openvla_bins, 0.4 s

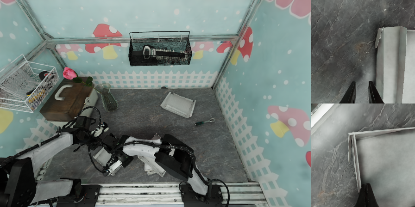R -189 324 728, -24 64 73, -74 -61 29, 0. L -336 236 783, 18 42 89, 80 46 -38, 17. Camera 796, 0 -62 -78

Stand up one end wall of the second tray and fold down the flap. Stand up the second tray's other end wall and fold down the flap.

128 128 128 128 128 128 0 128 128 128 128 128 128 49
